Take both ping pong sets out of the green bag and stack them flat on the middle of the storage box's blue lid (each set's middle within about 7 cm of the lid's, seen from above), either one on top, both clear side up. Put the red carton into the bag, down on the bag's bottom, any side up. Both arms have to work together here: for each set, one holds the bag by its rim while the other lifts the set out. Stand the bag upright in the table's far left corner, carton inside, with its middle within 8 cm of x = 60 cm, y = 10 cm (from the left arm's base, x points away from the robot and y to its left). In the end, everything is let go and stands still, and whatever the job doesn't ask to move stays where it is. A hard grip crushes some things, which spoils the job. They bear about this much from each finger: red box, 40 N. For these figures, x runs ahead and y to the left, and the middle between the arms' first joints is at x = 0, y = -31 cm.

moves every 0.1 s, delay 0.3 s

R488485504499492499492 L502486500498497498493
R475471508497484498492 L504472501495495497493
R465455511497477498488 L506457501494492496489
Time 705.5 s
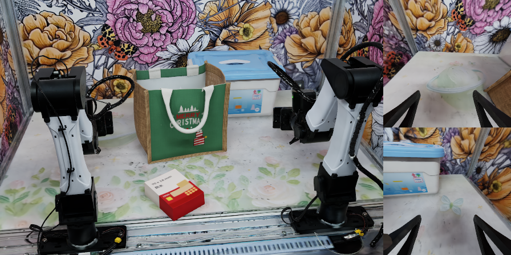C530 R584655542510528595599494492095 L423652528485525596599497516095

R459447511497473497492 L503449502494490495493
R457457505493472496488 L501461496489489495490
R457467500489471495491 L500473491485488494493
R456469496488471495487 L502476487484488494490
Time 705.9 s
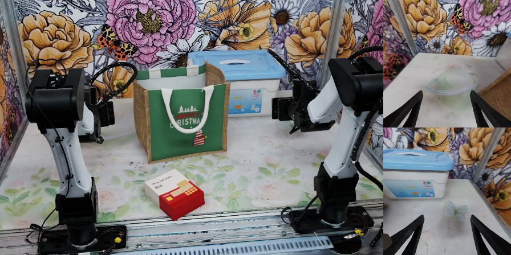C530 R579644545498527596600493504082 L426641529484526595598495518084

R456466493489470495492 L503472486485488495493
R455463489490470495488 L505470484486488495490
R454462487491469495492 L507468483487488496493
R453466485490469496488 L511470482487488496490
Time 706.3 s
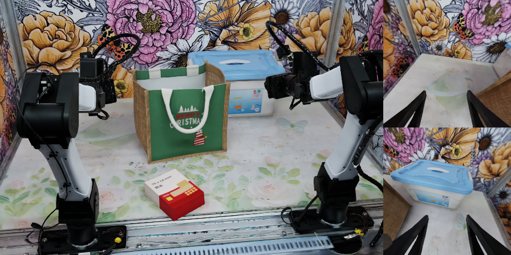C530 R567629549474532591595491530066 L429628529478535591596492526072

R453472485489469496491 L514472482487487497493
R454483483488470495487 L517479484487487497490
R454487481488471495492 L518487485486487498493
R464494481490477496500 L510496485487488500500
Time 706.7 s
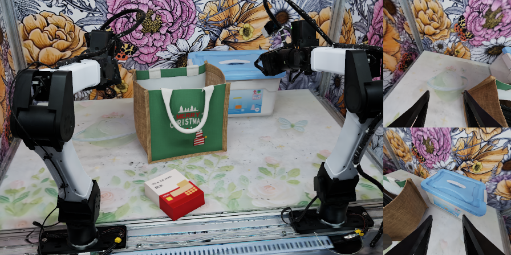C530 R555611549452536580583488555051 L435615527474545586594490533060

R463496480491477496492 L511497485488488501500
R460497479491477496492 L515497486489488501500
R464497483493480497500 L513496489492489501500
R461498482493479497495 L516498488492489501500
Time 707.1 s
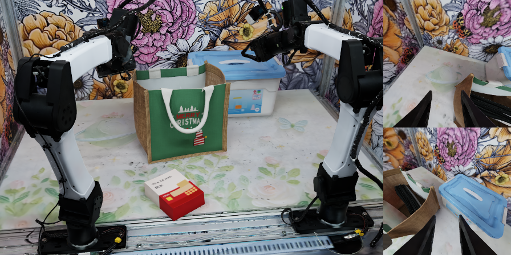C530 R543604547436543564566490574039 L445609525471554579591491540052

R461500480493479497495 L516501487491488502500
R464499483494481498500 L513499489493489502500
R461502480494480498500 L515503489493490503500
R460503479494479497500 L514506487493489504500
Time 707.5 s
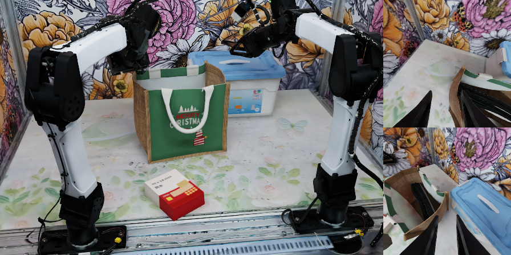C530 R532602544427548548551491586030 L453608524467561572589494546052

R463502480494480497500 L512504490494490504500
R461504478494480497500 L503502491496492504500
R463506476493480497500 L494500491497494504500
R464506477494481498500 L489495493499495504500
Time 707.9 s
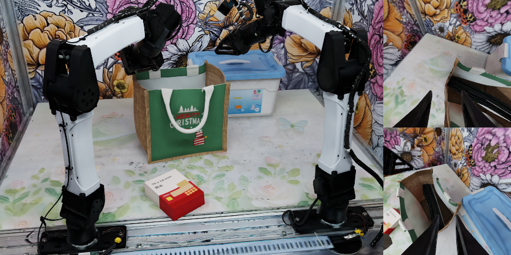C530 R519601542421551533534492594029 L462609522463566565586497551052

R475506480494485499500 L490493496501496504500
R481508481494488499500 L491493498501496504500
R484506482495489499500 L492494498501497504500
R481504484495489500500 L493495499501498503500
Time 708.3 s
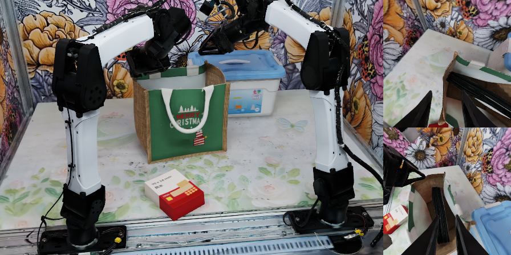C530 R507601538418554518517493598029 L465611520461569562584499554052

R481504484495489500500 L495498499
R485505485495490500500 L497499500
R488505486495492500500
R489504486495493500500
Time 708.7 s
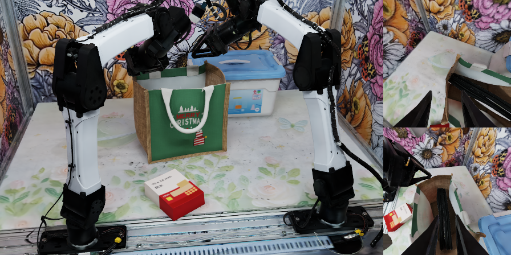C530 R502602535417555510508495600029 L463610520458567561583501556052

R489503487496493500500
R488503488496492500500
R490504489496493500500
R493504489495494500500
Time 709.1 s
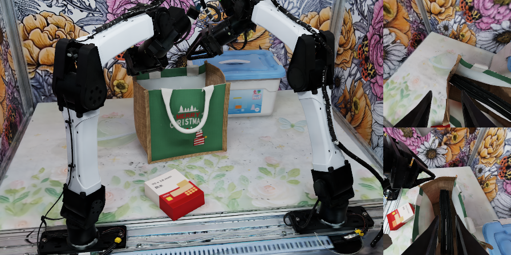C530 R499603534417556505503496600029 L463609520457566561583502556052

R496505489495496500500
R497502490495496500500
R497502491496497500500
R497502491496497501500
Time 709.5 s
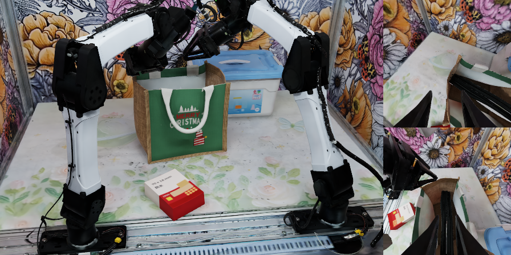C530 R497603533417556502499496600029 L462609520457566561583502556052

R497503492496497501500
R497503493496497500500
R498502495497498500500
R499502497
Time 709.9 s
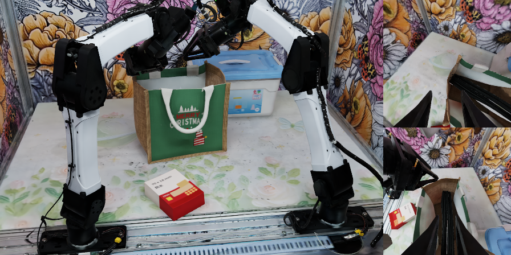C530 R496603532417556501499497600029 L462609520457566561583502556052

hold
hold
hold
hold
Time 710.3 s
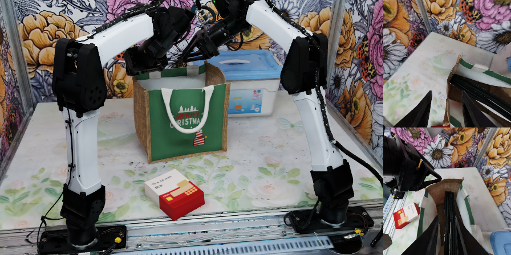C530 R496604531417556497496500600029 L462609520457566561583501556052

R492513500 L501509500
R484525499499501499500 L501517500
R483523499 L501518500
R481514501504502501500 L500515499501499499490
R480509505507503502500 L501511500502499498490
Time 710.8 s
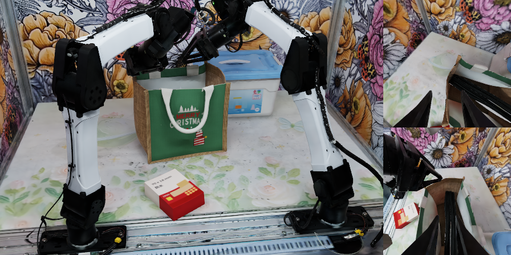C530 R495608530418557495496502600029 L463611520457566561583502556052

R485507507506504502500 L500509499502499498494
R483509506506504501500 L500509498502499498489
R483509508506505501500 L500509498503499498489
R486508508506505500500 L499507497503500498494
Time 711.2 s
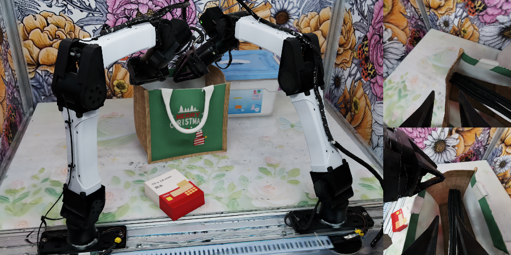C530 R488620528420559491493507600029 L463618521456567559583504556043

R487510508505505499500 L500503498503500498492
R489510510505505498500 L500498499503500498492
R490513510504504497500 L500497498502500498495
R492514510503504497500 L499498497
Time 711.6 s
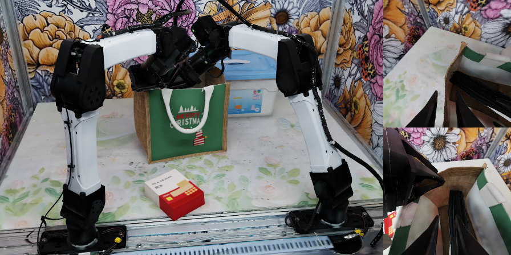C530 R483625527420560492493505600029 L463622521456567559582505556031

R494516510502504496500 L498499496501500499474
R495512510502504497500 L498498496501500499474
R495510509503504497500 L501498497502500498491
R494509508503504497500 L499498498501499500494
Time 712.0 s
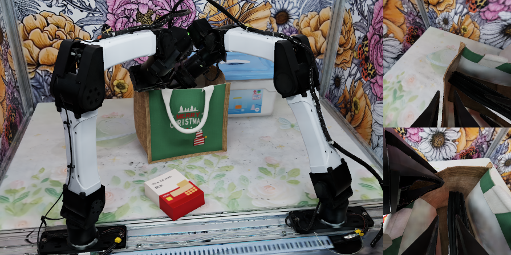C530 R481628527421561493494503600029 L463622521456567560582503556017

R494508508503504497500 L499498498501499500494
R494509509503504497500 L499499498501500500494
R496506510503504498500 L499499498
R497502510503504499500 L499498498
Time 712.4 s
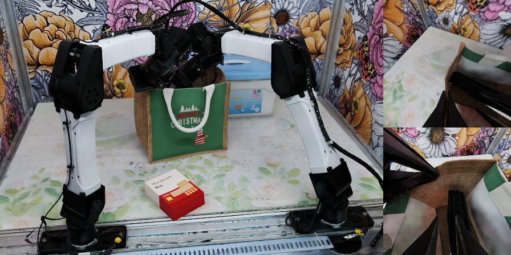C530 R480632527423564493494504600029 L463622521457567560583502556006

R498498510503503499500 L499498498
R498497509503503500500 L499499498
R498497509503503500500 L499499498
R499499508502503499500 L499499498
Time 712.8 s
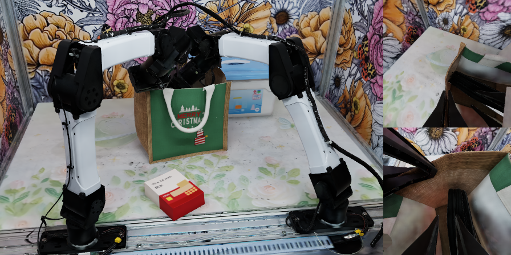C530 R479634527425565493494504600029 L463622521457567561583501556006

R499498507502503500500 L498499499
R499498506 L498499499
R499499503 L498499499
R499499502 L499499499
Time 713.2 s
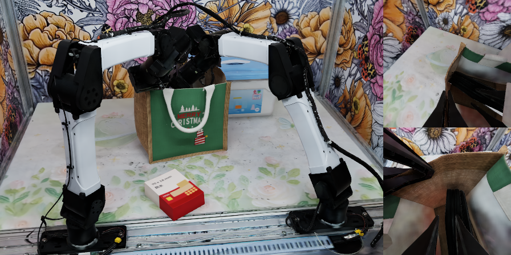C530 R479634528425566495496503600029 L463622521457567561583501556006

L499499499
L499499499
L498499499
L498499499
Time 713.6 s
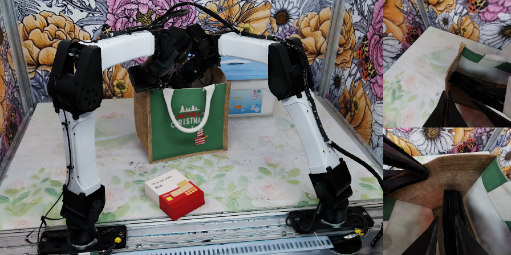C530 R478634529425566497497502600029 L463622521457567561583501556006

L498499499
hold
hold
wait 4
R500503499
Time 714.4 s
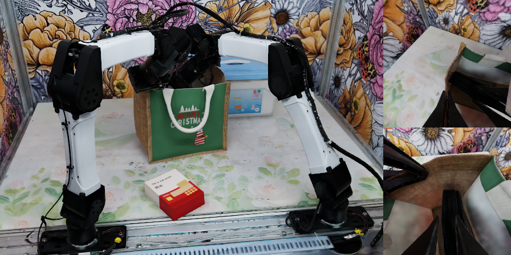C530 R478634529424565497498501600029 L463622520457567561582501557006

R500506500
R500511500
R501514499
R501515499
R500513499
R499511500
R501513498
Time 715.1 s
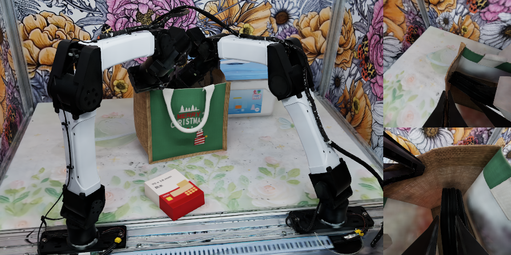C530 R478637529425566497498502600029 L463622520457567561582501557006

R502514497
R501511497
R499507500
R498509500
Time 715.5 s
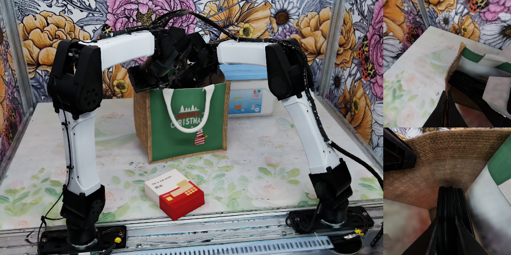C530 R478641530424565498497501600029 L463622520457567561582501557006

R499510499
R499509499
R500507498
R500506498
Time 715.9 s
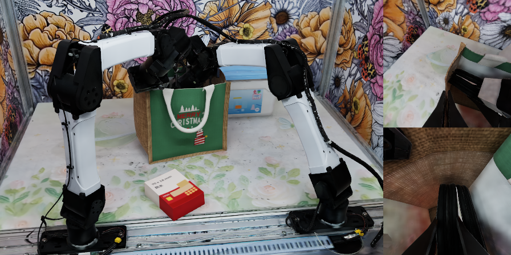C530 R478642530424565498497500600029 L463622520457567561582501557006

R500507498
R500507498
R500506498
R500505498
R500504499
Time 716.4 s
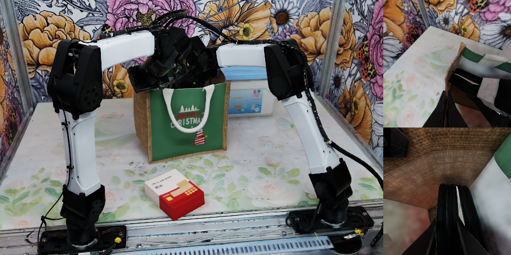C530 R477643530424565498497500600029 L463622520457567561582501557006

R500503499
R501502499
R501502499
R501502499
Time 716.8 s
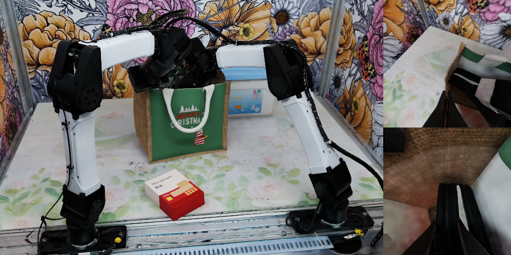C530 R477644530424565498497501600029 L463622520457567561582501557006

hold
R500501499500500499471
R500501499500500499471
R501501499499500499484
R501501499499500499486
R501501499499500499486
R501501499499500499486
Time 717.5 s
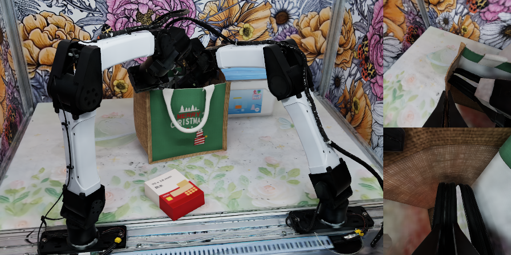C530 R477644530424565498497500600015 L463622520457567561582501557006

R503500497 L502500499
R505498496499501499490 L504499498
R510497492499503499490 L508499495500502500494
R515495488499504499490 L512499492500503500494
R522493483499506499490 L518500488500505500494
R528493480497508498490 L523501485500506499494
R532491478497509498490 L527502484499507498494
R533489479497510498490 L529503485500507498494
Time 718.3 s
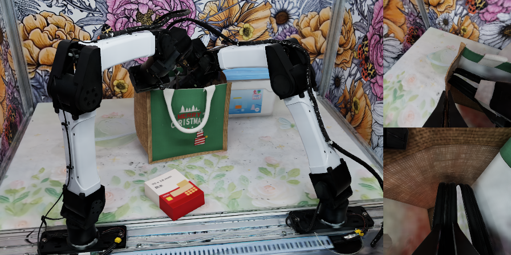C530 R478644528423564500498498600014 L464622519457566562583502556006

R533485481498511498490 L529503486500506497494
R532481482499511499490 L528503487501506497494
R529476485501510500490 L525502489501505496494
R526471488502509500490 L522502491501503496494
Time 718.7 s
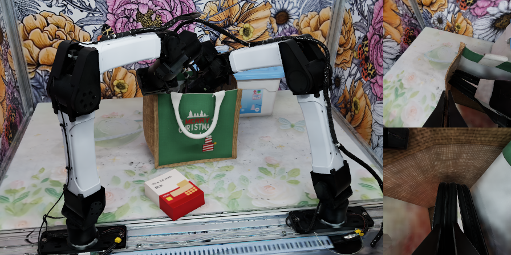C530 R486643521424565502504501600015 L471621513461566564588504548006

R520464493502508501490 L516503494501501496494
R516457496503506502490 L511503497501500496494
R512444502504505503490 L507503499501498496494
R509431508504504505490 L504503501501497496494
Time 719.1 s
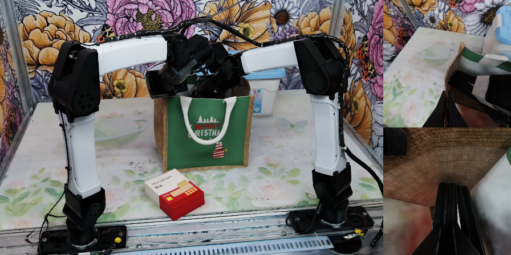C530 R494643515427568505511504599015 L478621509467566567591505540006

R507423512504504506490 L502503502501496495494
R507422512504503506490 L502503502501496495494
R507426511504502506490 L502504502501496495494
R506428509504501505490 L502504503500496496494
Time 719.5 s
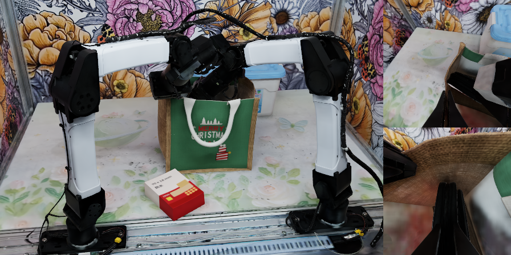C530 R496635514429570505513507599015 L480621508469566568593505538006

R506426505505501506490 L502505502500496496494
R505423502506500507490 L502505502500497496494
R506423500506500507490 L503505502499498497494
R508421500506501509490 L503505502
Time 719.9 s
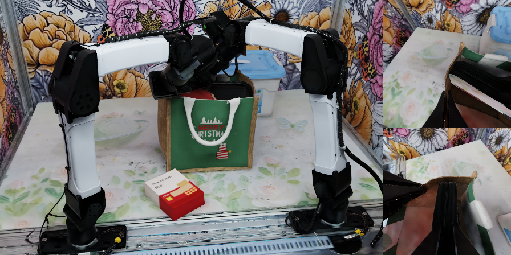C530 R496621518429571505515509598015 L480621508468566569592504539006

R512420499507502512490 L503505502
R515420498507502513490 L504506501
R520420500506504517490 L503506500497501501494
R524422502505506520490 L502505498
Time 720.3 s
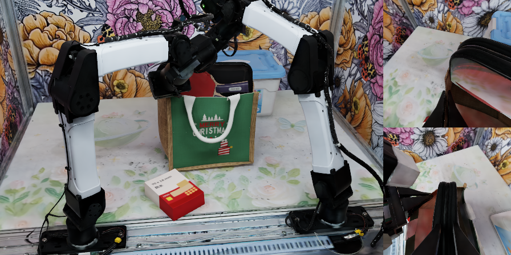C530 R495607519430571505516510598015 L480620508468565569591500542006

R527427503505507522490 L501501498
R522439501505506518490 L501499498
R523433499507507519490 L501499498
R526424498509508521490 L501499498
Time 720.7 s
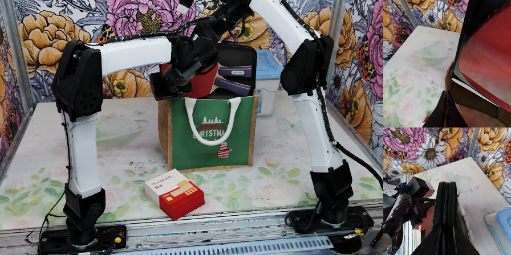C530 R499593522423564508520512597015 L481622509467566568591502542006

R524428496510507519490 L501499498
R526423496511507520490 L501499498
R527422497509509521490
R522430496509507519490
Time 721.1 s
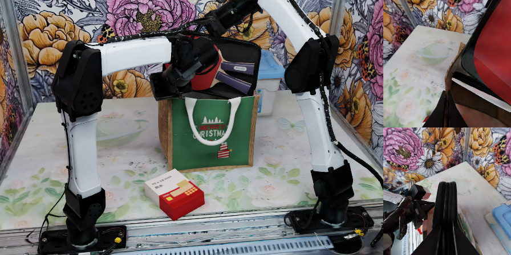C530 R503587526419557512527519594015 L481622509467566567591502542006

R524425497509509521490
R517431492511505519490
R515431491512504519490
R520431500510507521490
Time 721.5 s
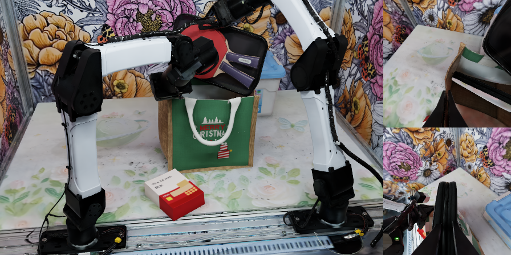C530 R508580530416551519536526590015 L481622509467567567591502542006

R525429510506510523490
R522434508508509521490
R522435513507510521490
R520440518505510522490
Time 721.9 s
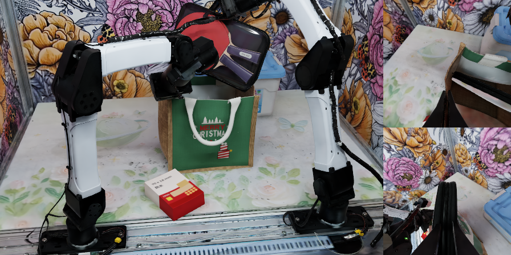C530 R512574532414544524541533585015 L481622509467567567591502542006

R516443511506507519490
R519447518505509520490
R519451524503510520490
R516454521505508518490
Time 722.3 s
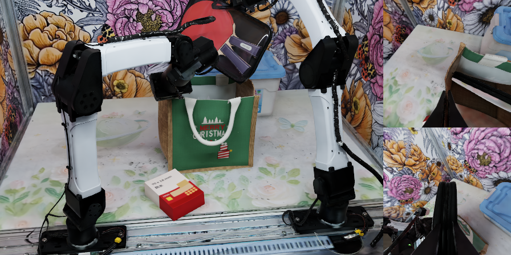C530 R518568540413536534548545575015 L481622509467567567591502542006

R518456525505509518490
R519458528504509518490
R518459526505508517490
R518465530504509516490
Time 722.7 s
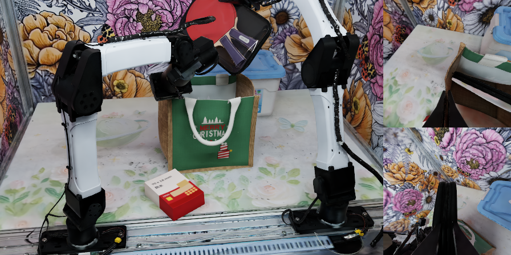C530 R523566549414531541551558564015 L481622509467567567591502542006

R518466531505509516490
R519464531506510516490
R517459521509508513490
R518464524509508512490
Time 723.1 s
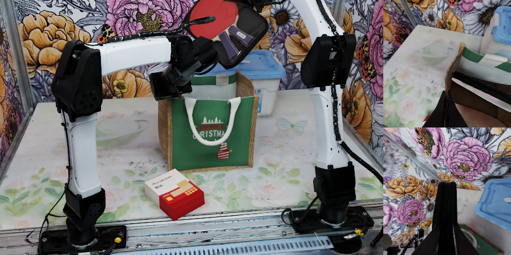C530 R527569560416528547551570550015 L481622508468567567591502542006

R519467527508509512490
R522468532508510513490
R520464525510509512490
R521463525511510512490
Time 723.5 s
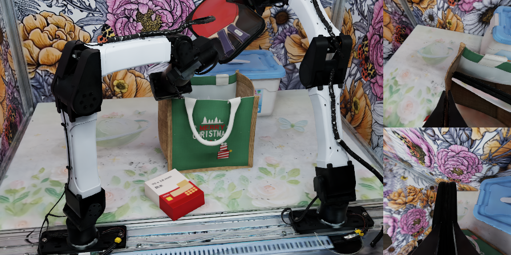C530 R530573570418526551549578539015 L481622508468567567591502541006

R521464525511510512490
R522468529511510512490
R520470526511509510490
R521479528509509509490
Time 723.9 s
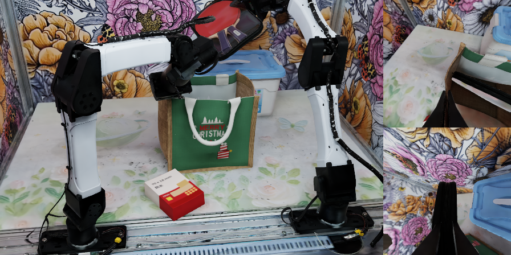C530 R535579580421525556546584528015 L481622508468567567591502541006

R520481527509509509490
R521481528510509509490
R519474522512508508490
R520476522512508507490
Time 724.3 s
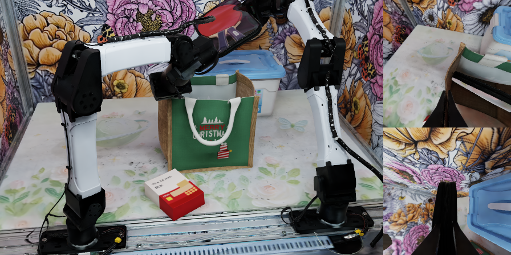C530 R538585589424524561543588519015 L481622508468567567591502541006

R520478522511508507490
R521482524510508508490
R519478520511506507490
R520482520510506507490
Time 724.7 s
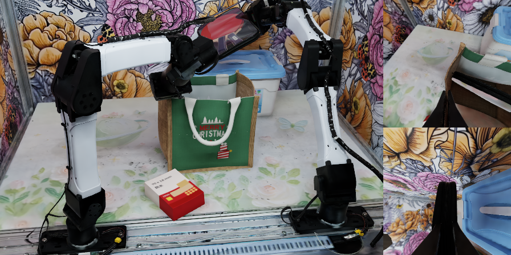C530 R542594596428525564541591510015 L481622508468567567591502541006

R520483520510507507490
R521485522510507507490
R518479519511506506490
R519481519511506506490
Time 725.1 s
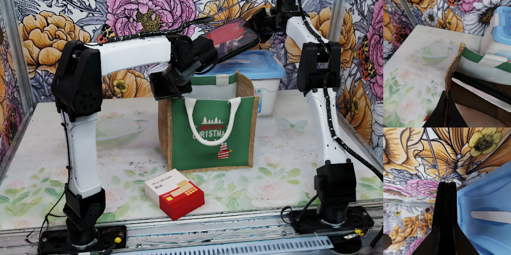C530 R545604602430527566538593502015 L481622508468567567591502541006

R520482519511507506490
R521484521511507507490
R519477518512506506490
R517479516513505505490
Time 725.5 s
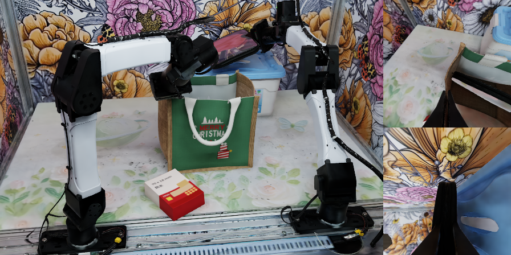C530 R549615607432530567534594493015 L481622508468567567591502541006

R515480512514505504490
R515486511513505503490
R514482508512505501490
R514484506510505500490
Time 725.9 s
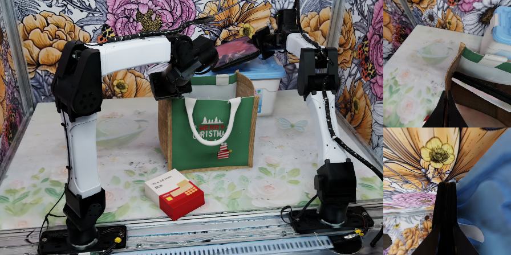C530 R551621611433529569530595490015 L481622508468567567591502541006

R514487505508506499490
R514490504507506498490
R514491503506506498490
R514491503505506498490
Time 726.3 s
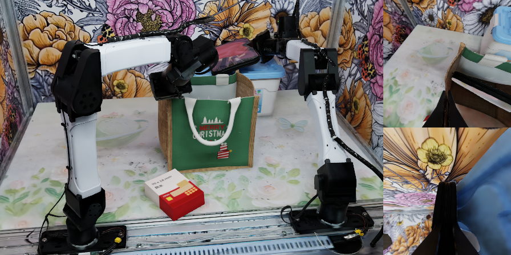C530 R551624612431522569526596495015 L481622508468567567591502541006

R514493503504506497490
R514495503503506497490
R514498503503507497490
R514501503502507497490
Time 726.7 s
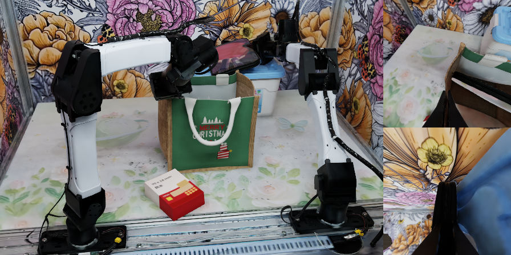C530 R551624612431520569525597498015 L481622508468567567591502541006

R514500503502507497490
R515499503501507497490
R515499503501507496490
R515498503501507496490
